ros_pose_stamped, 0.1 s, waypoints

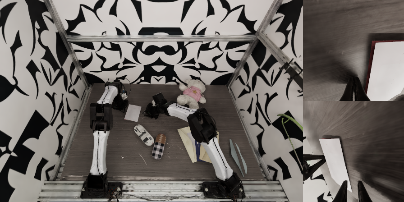R 460 102 25, 22 68 -70, -27 -65 -71, 14. L 491 253 13, -3 -17 -98, -17 -97 18, 0. Camera -123 66 904, 62 -1 -78, 0 -100 1
right_pose: {position: {x: 0.4597, y: 0.1017, z: 0.0252}, orientation: {x: -0.907, y: 0.168, z: -0.049, w: 0.382}}
right_gripper: {position: 0.0135}
left_pose: {position: {x: 0.4910, y: 0.2529, z: 0.0134}, orientation: {x: 0.992, y: -0.085, z: -0.008, w: 0.088}}
left_gripper: {position: 0.0000}

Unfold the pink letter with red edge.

right_pose: {position: {x: 0.4651, y: 0.1171, z: 0.0284}, orientation: {x: -0.900, y: 0.146, z: -0.062, w: 0.406}}
right_gripper: {position: 0.0140}
left_pose: {position: {x: 0.4894, y: 0.2510, z: 0.0095}, orientation: {x: 0.992, y: -0.086, z: -0.012, w: 0.088}}
